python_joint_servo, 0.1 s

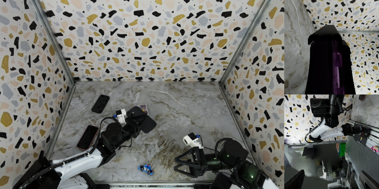R joints 47 22 30 -17 -46 86, 45 -80 286, -3 99 -11, -3 -11 -99, 92. L joints -41 68 25 40 4 -91, 272 43 239, 70 -72 -3, 3 -2 100, 9. Camera -138 62 889, 65 -1 -76, 0 -100 1
right.servo_j([0.819, 0.376, 0.518, -0.297, -0.796, 1.504])
right.gripper.move(0.092)
left.servo_j([-0.723, 1.180, 0.430, 0.702, 0.074, -1.580])
left.gripper.move(0.009)

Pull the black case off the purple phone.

right.gripper.move(0.093)
left.servo_j([-0.725, 1.181, 0.435, 0.710, 0.066, -1.573])
left.gripper.move(0.000)
